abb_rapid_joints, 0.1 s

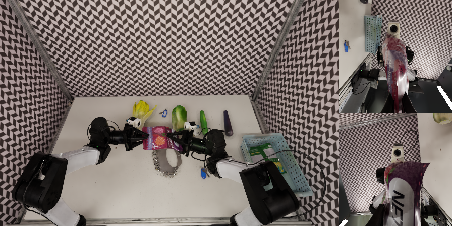R joints 20 89 34 58 -54 100, 308 -46 214, 28 96 1, -13 5 -99, 33. L joints -17 96 46 51 74 -102, 309 43 222, -2 -100 0, 21 0 98, 10. Camera -109 -48 883, 64 0 -77, -1 -100 -1
T_ROB_R: MoveAbsJ [20.2,88.7,33.6,57.9,-53.8,99.8], vmax, fine, tool0;
T_ROB_R: g_MoveTo 33.4;
T_ROB_L: MoveAbsJ [-17.4,95.9,45.7,51.1,73.8,-102.0], vmax, fine, tool0;
T_ROB_L: g_MoveTo 10.2;

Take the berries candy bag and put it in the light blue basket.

T_ROB_R: MoveAbsJ [20.3,88.6,33.3,57.8,-53.7,100.0], vmax, fine, tool0;
T_ROB_R: g_MoveTo 22.2;
T_ROB_L: MoveAbsJ [-17.4,95.9,45.7,51.1,73.7,-101.8], vmax, fine, tool0;
T_ROB_L: g_MoveTo 4.0;
